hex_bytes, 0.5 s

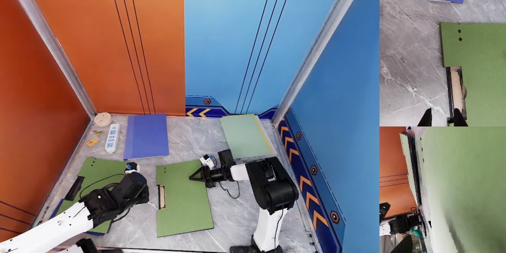R 30 796 353, -92 39 -5, 39 92 0, 55. L -178 711 276, 18 81 56, 97 -25 4, 22. Camera 835, 1 76 65, 100 -1 0

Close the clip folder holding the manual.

7FA8006F08037EE7FB6845E7806A3C9F87929AAC57
